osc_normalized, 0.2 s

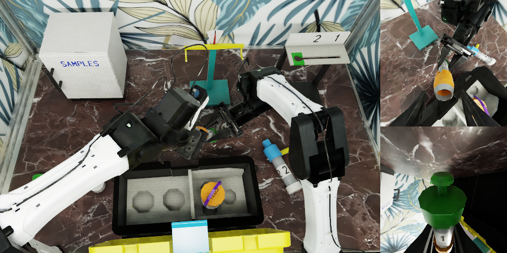R 343 -50 111, -38 85 -37, -86 -47 -18, 32. L 301 -10 202, 42 -40 -81, -58 -81 10, 63. Camera -3 -2 843, 45 0 -89, -1 -100 0

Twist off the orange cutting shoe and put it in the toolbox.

[0.002, 0.001, -0.001, 0.000, 0.000, 0.000, 0.67, 0.024, -0.023, -0.053, 0.022, 0.020, 0.000, -0.36]
